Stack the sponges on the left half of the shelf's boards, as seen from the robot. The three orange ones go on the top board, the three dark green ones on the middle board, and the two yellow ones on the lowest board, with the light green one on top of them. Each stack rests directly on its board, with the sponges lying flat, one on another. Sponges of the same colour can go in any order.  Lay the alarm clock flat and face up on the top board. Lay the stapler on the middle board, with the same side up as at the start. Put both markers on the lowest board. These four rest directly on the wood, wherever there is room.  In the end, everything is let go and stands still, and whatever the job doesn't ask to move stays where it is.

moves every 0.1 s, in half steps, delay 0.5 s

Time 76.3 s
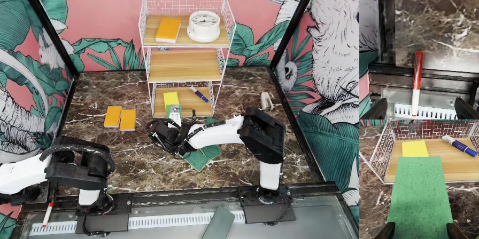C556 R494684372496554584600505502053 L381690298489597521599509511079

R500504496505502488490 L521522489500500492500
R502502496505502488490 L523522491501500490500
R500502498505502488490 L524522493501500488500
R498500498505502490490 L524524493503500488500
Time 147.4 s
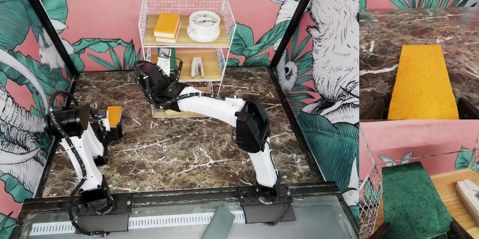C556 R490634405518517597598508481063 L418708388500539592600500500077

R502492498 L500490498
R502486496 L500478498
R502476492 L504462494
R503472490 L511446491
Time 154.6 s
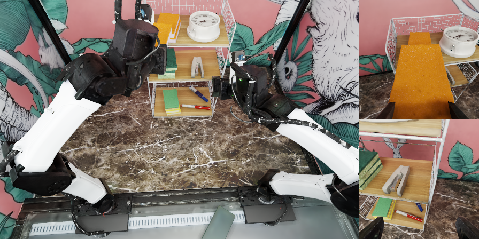C556 R540626382482534592598501519087 L482590371516533593599500483054

hold
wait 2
L501502514
L504504528
L509506549
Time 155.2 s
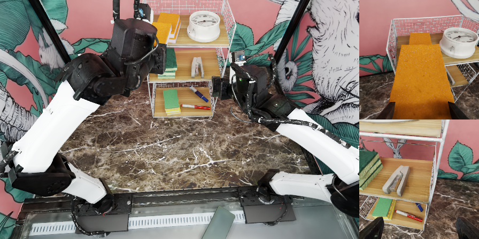C556 R540625382482534592598501519087 L482590371516533593599500483054

L518508567
L529514586500508502490
L537518594500510502490
L534514576500510502490
L536508576502512500490
L534504574502512500490
L530504578502508500490
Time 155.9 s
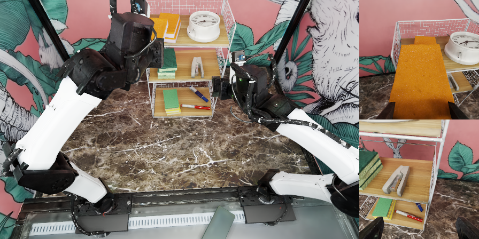C556 R540625382482534592598501519087 L480589377513533594599499486054

L528510566502508502490
L529516554500508502490
L524516545500508502490
L520510545502508500490
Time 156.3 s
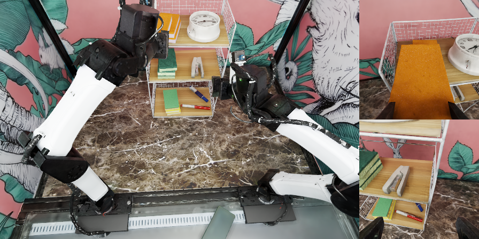C556 R540625382482534592598501519087 L482592389514534593599500486054

L518512541502506500490
L518514539500506500490
L520512535500506502490
L520512535500506502490
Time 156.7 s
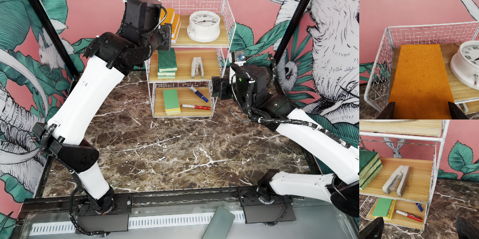C556 R540626382482534592598501519087 L484593398514534593599500485054

L518514535500506502490
L516518533
L515518527
L515514523
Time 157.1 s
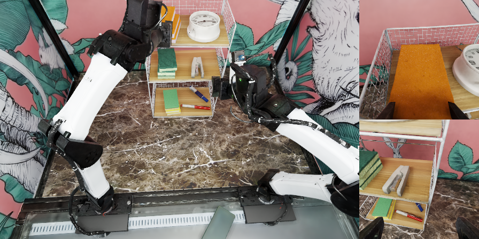C556 R540626382482534592598501519087 L485593402514533593599499485054

L513512519
L513512519
L513512519
L513512519
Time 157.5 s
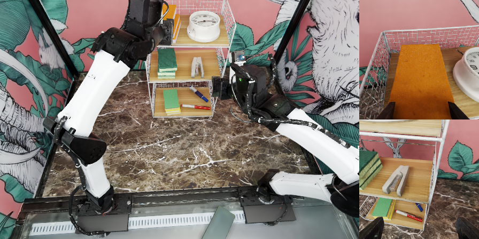C556 R540626382482534592598501519087 L485593404515533593599499485054

L511512517
L507508510
L504500504
hold
hold
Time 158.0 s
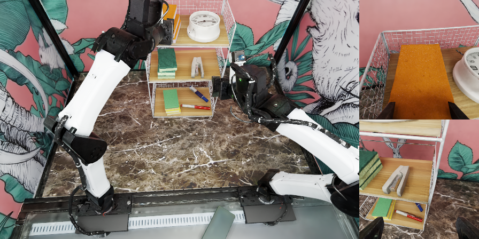C556 R540626382482534592598501519087 L486594405515533593599499484054

hold
hold
L498500498500500500527
L498500498500500500527
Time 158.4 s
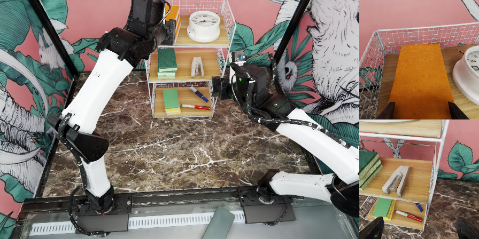C556 R540625382482534592598501519087 L487595407517533593598500482054

L498500498500500500524
hold
hold
hold
